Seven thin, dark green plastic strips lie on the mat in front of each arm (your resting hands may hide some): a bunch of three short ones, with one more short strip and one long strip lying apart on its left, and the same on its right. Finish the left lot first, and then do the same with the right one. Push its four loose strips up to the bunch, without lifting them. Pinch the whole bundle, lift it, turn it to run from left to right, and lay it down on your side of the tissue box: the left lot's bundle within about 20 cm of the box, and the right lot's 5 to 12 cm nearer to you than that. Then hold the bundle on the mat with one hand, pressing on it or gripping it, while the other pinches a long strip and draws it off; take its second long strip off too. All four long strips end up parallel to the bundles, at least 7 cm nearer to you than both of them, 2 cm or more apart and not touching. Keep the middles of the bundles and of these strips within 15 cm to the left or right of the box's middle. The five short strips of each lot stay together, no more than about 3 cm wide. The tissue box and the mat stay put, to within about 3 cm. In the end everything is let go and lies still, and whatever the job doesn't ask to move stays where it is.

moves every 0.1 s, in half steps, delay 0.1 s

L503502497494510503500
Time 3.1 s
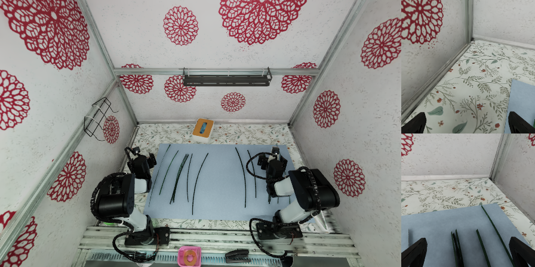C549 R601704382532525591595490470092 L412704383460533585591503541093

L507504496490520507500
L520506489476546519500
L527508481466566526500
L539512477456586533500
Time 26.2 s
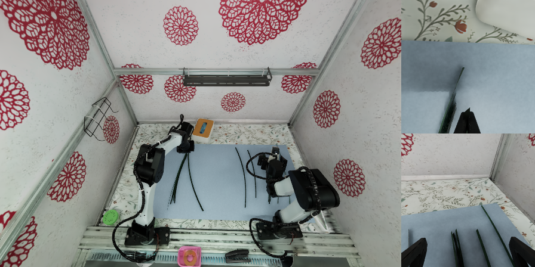C549 R601704382532525591595490470092 L482720402504596528600498492003

L501524479484536585499
L487516482488526572499
L476510485492518557499
L467506488495508540499
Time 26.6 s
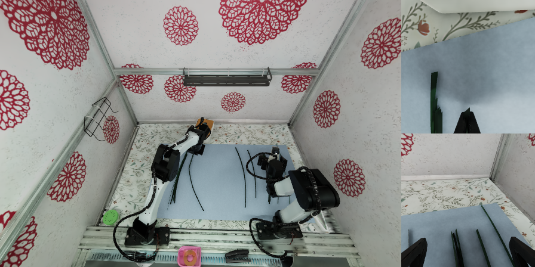C549 R601704382532525591595490470092 L488723401480595525593526474003

L467504493495502526499
L470502496497498517499
L476502496499498513499
L477502497499498510499
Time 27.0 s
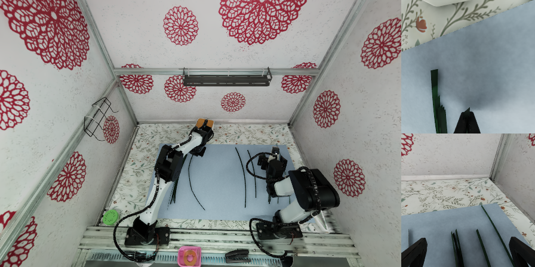C549 R601704382532525591595490470092 L487724400472593524589534471003

L480502497499498510499
L480502497499498510499
L480502497499496510499
L483502497500496508499
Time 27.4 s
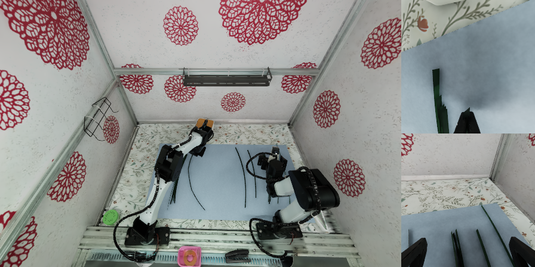C549 R601704382532525591595490470092 L486724400471593524589536470003

L487502499500498506499
L493500501
L496500501
hold
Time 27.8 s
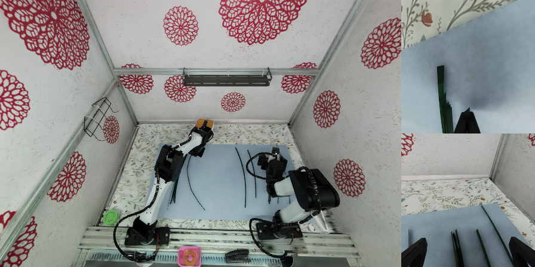C549 R601704382532525591595490470092 L484724399468592524588538470003

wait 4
L503502500499498499499
L504502501496498499499
L506502500
L506498500
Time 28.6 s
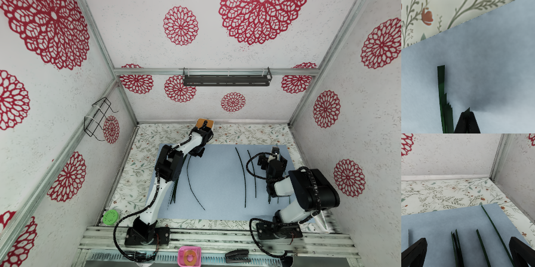C549 R601704382532525591595490470092 L484724399467592523587539471003

L507496499496500499499
L508494500
L507496499
L506498494
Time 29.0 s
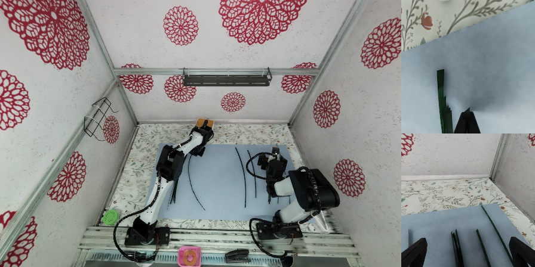C549 R601704382532525591595490470092 L484724400467592522588539471003

L506498494
L506498494
L506498494
L506498494
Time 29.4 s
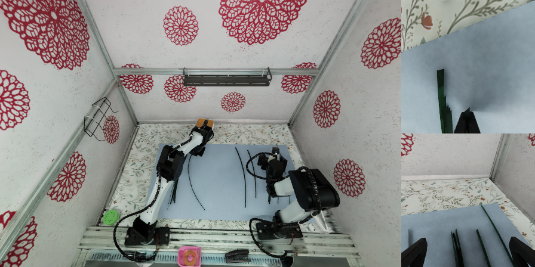C549 R601704382532525591595490470092 L484724400467592522588539471003

L506498494
L504500496
L501502496
L503502497
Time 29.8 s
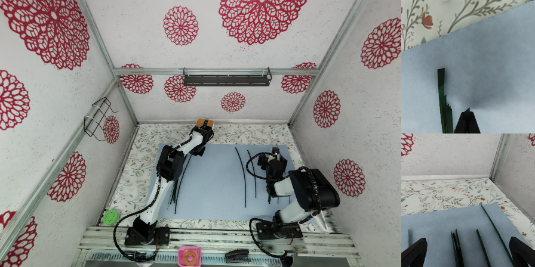C549 R601704382532525591595490470092 L485724400467592522588538471003

hold
hold
hold
hold
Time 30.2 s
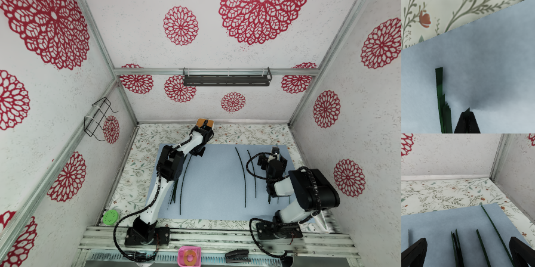C549 R601704382532525591595490470092 L485724400468592521588537471003

hold
hold
hold
hold
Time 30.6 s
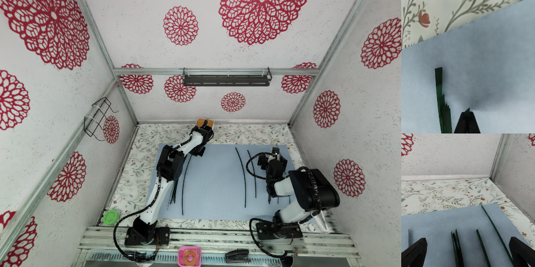C549 R601704382532525591595490470092 L485724400468592521588537471003

hold
hold
hold
hold
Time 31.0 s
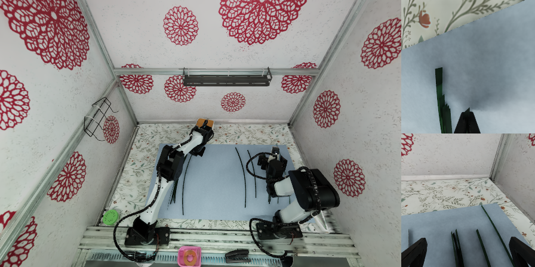C549 R601704382532525591595490470092 L485724400468592521588537471003

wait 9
L500502500499500499514
L500506500499500499507
L500506500499500499515
L501506499500500500509
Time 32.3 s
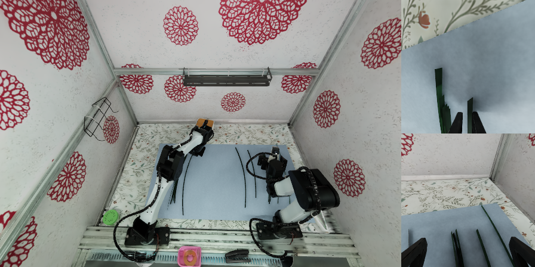C549 R601704382532525591595490470092 L485724400468592521588537471013

L501504499500500500507
hold
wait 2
L504486499500500500505
L510468496500500500505
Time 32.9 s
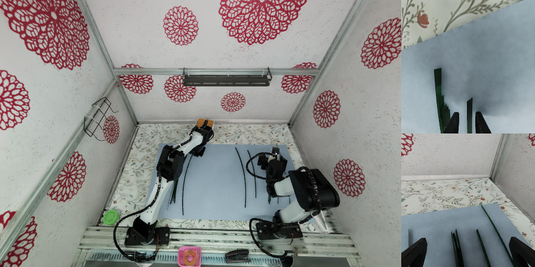C549 R601704382532525591595490470092 L485724400468592521588537470020

L501448482500500494508
L490434468501498490506
L470440428504496479518
L462432410515494465515
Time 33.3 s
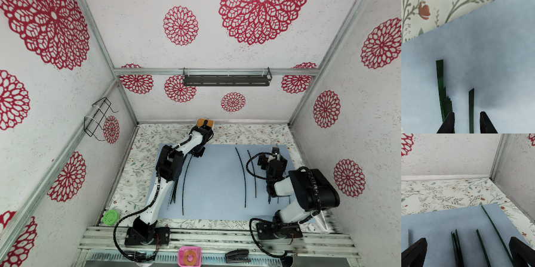C549 R601704382532525591595490470092 L483722394468593517588536469036

L461438400525494452524
L465448415533492443516
L471472424533492440523
L477488427531492443515
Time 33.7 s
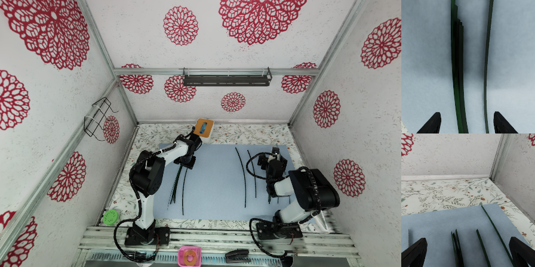C549 R601704382532525591595490470092 L471717371485597520595520474067

L491506452528496452514
L503516475525498460506
L516524504521500470500
L517530517517500480500
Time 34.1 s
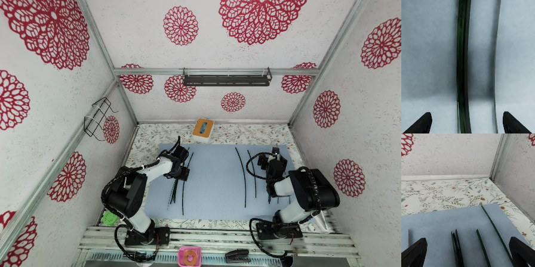C549 R601704382532525591595490470092 L466722360500597525597506478080

L520520525517500486500
L516518524513500490500
L510512515508500491500
L509502511507500493500
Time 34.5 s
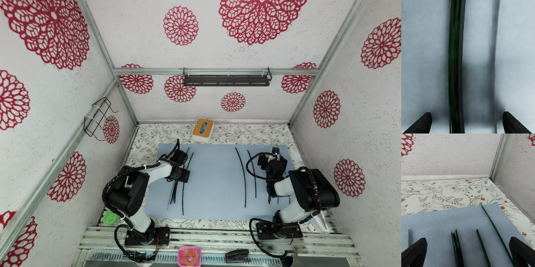C549 R601704382532525591595490470092 L468727362504596529598502478080

L506498508506500494500
L501498504504500496500
L501500501
hold
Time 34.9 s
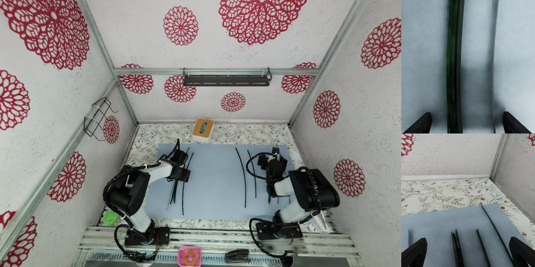C549 R601704382532525591595490470092 L468727363505595531598502478080

hold
hold
hold
hold
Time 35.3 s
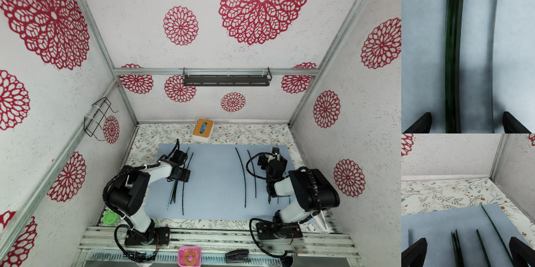C549 R601704382532525591595490470092 L469727363507595531598500478080

hold
L496496499500500500486
L492494500500500500486
L487494502500500500472
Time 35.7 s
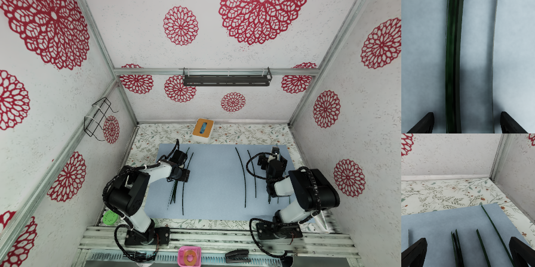C549 R601704382532525591595490470092 L468727363507595532598500478067

L486494503500500500479
L486494503500500500473
L487494502500502500483
L490496501500502500484
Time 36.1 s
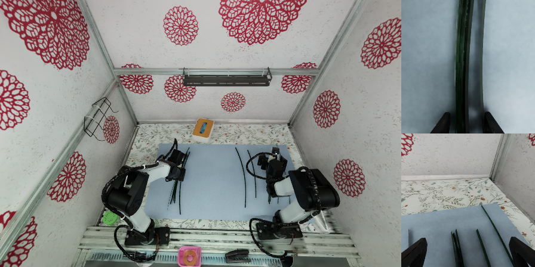C549 R601704382532525591595490470092 L466727364507595532598500479031

L494496500500502500492
L497496500
hold
L500496500
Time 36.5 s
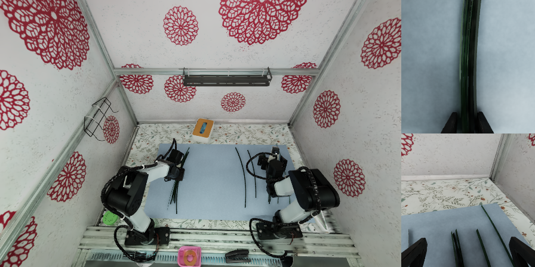C549 R601704382532525591595490470092 L465727364507595532598501478023

hold
hold
hold
hold
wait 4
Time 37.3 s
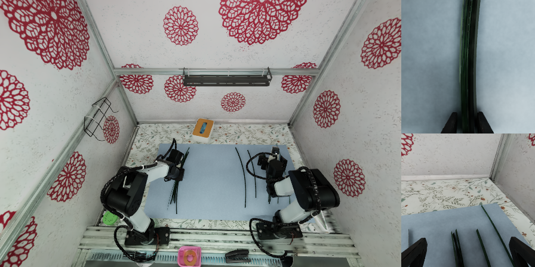C549 R601704382532525591595490470092 L465727363507595531598500478023

hold
L501498501503496500494
L501498501503494500494
L501498501503494500490
L501500501501494499493
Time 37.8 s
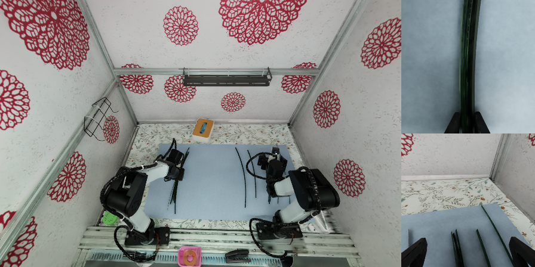C549 R601704382532525591595490470092 L465726363507595532598500479014

hold
hold
hold
hold
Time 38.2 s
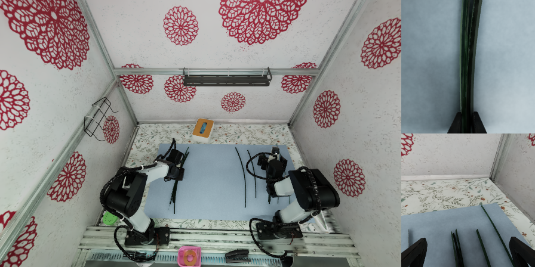C549 R601704382532525591595490470092 L465726363507595532598500480013

L499478501
L499456501
L506442503501510501500
L516434507501520501500
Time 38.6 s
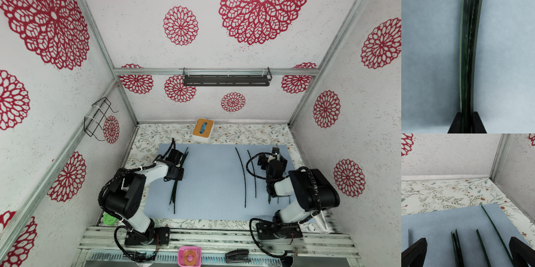C549 R601704382532525591595490470092 L465722363507594532598499481013

L533450512501546501500
L547468512497570503500
L560484525497590503500
L570494538496602501500
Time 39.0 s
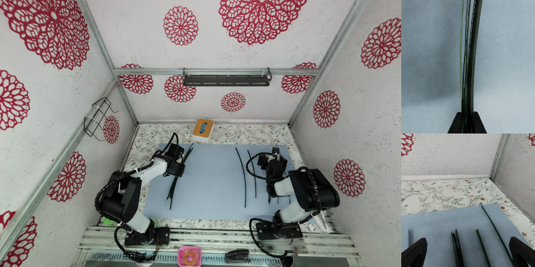C549 R601704382532525591595490470092 L469715367514594532591501459013

L574504553496608501500
L575504563496610501500
L573500580497612500500
L569500590496612499500
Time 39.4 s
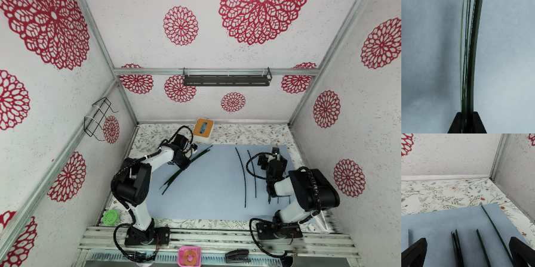C549 R601704382532525591595490470092 L481715379525594521560502420013

L564508597496610499500
L560518596493608499500
L546534565489590500500
L530548532486570500500
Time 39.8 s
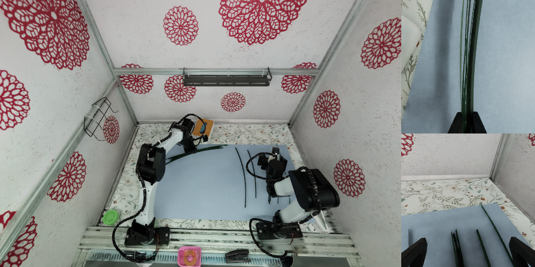C549 R601704382532525591595490470092 L492714403532594513516508402013

L510558487480546500500
L503558472482528499500
L500550472484516496500
L501544479489510494500
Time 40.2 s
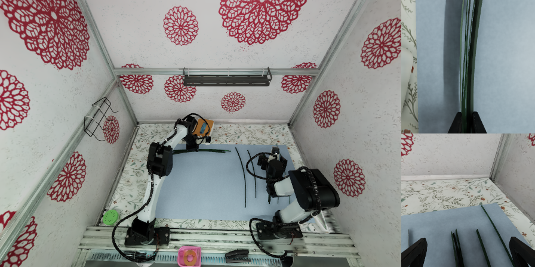C549 R601704382532525591595490470092 L493721403531595503499504400013

L503536486489508494500
L504528490491506494500
L506522491493506493500
L506520494493506493500
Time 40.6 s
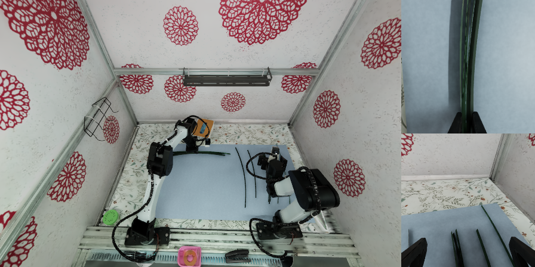C549 R601704382532525591595490470092 L493723402531595501498502400013

L506520491491504494500
L504520490491504494500
L504518493493504496500
L503510497496502496500
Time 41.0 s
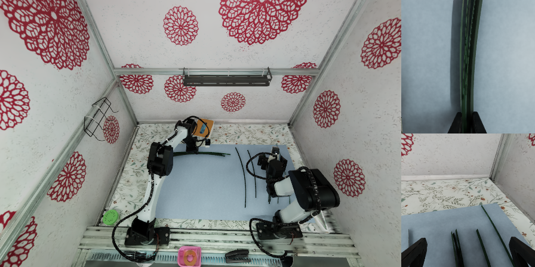C549 R601704382532525591595490470092 L493725402532595499497500400013

hold
L503496500
L503494500
hold
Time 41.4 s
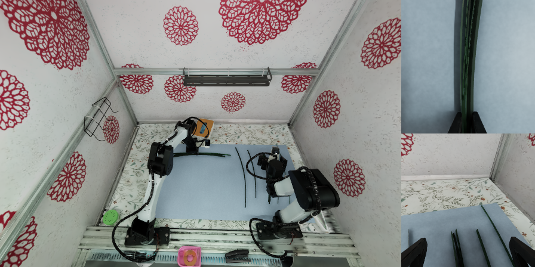C549 R601704382532525591595490470092 L494726402534594498496499400013

hold
hold
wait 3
L500498500501500501507
L500500500501500501507
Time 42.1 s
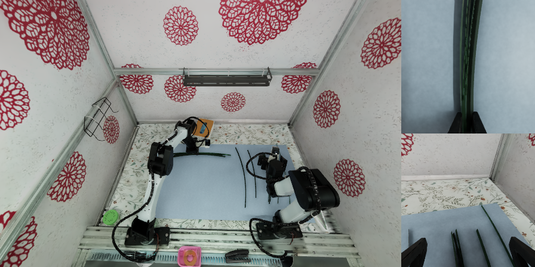C549 R601704382532525591595490470092 L494725401534594498496499400013

hold
hold
hold
hold
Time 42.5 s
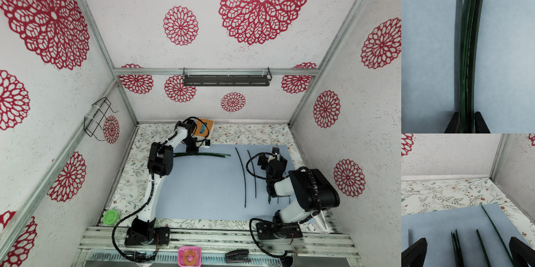C549 R601704382532525591595490470092 L494725401534594498496499400018

L499500501501500501518
L499500501501500501518
L497498503501500501510
hold
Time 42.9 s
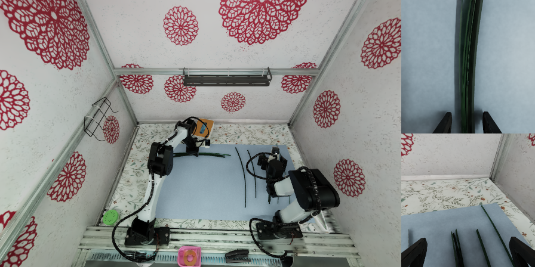C549 R601704382532525591595490470092 L494725402534594498496499400036

hold
hold
R480502506493490496494 L500474500504500499500
R460504509486480492494 L500450500507500496500
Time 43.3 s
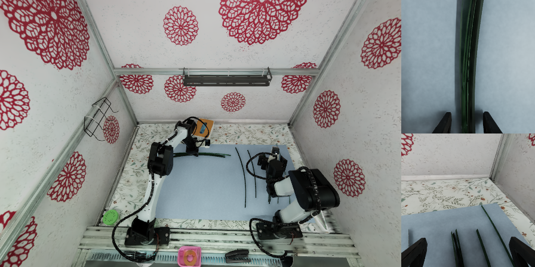C549 R601704382532526591595490470090 L493726402533594498496499400036

R410508523467452482481 L484434499507498499500
R363508537453428474484 L467420496506496500500
R328518541437408467475 L424432489504490504500
R315540531425400460483 L384452484501484510500
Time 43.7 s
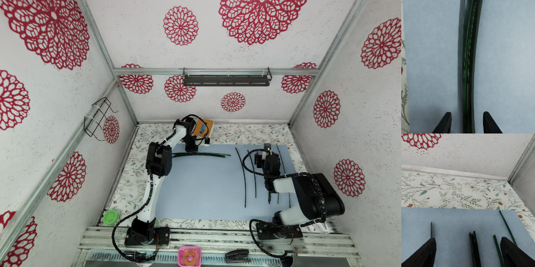C549 R587701388514534593598480493067 L492719402534594501497502400036

R312562517416394454474 L351474480500480514495
R312576506410392451482 L346484486503480514495
R318584494406390450474 L347488487506482514495
R322580485406390450483 L351488489507484515500
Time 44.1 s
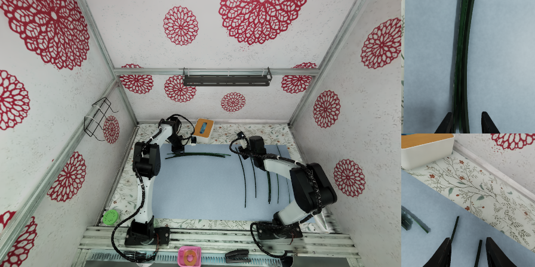C549 R557701400479562576581468548033 L469716398527596502510499400032

R334578475409392450478 L357490491507486515500
R346580463410394451486 L360494491507486515500
R391590446422414460486 L392506492507492513500
R434596430433434465494 L421516492506494511500
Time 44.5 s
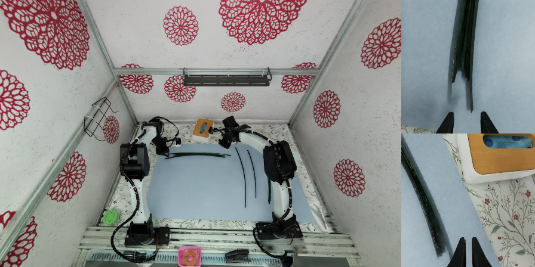C549 R522709411467589532533479592000 L442717395519598506522501402031

R488584418447460474500 L462516499507500507500
R507562433463478483500 L487512504507504504500
R512534448474488492500 L499500507507504501500
R505518466483492497500 L499492507507502501500
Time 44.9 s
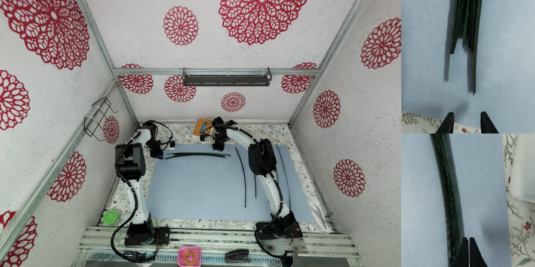C549 R520719404474596512517492598000 L437721395516598507523503403031

R504518470486494497500 L499492504
R503516475487496499500 L500492500
R503516475487496499500 L500490500
R503516475487496499500 L499490499
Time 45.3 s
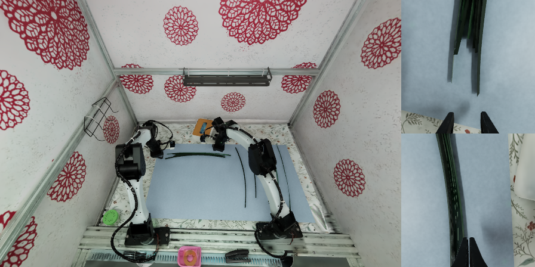C549 R520719403474596511516493598000 L437722395516598508523504403031

R503516477489496500500 L500488500
R501514482490498499500 L500490500
R501514487493498499500 L500494500
R501510493
